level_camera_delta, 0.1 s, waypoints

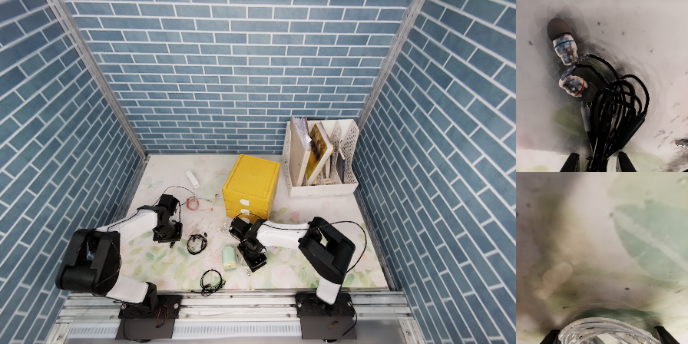R -17 877 268, -15 98 -10, 55 0 -84, 64. L -339 871 355, -4 100 8, 99 3 12, 25. Camera 891, 1 77 64, 100 -2 0

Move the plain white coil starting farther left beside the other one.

R500500500499500498458 L502498498499500498501
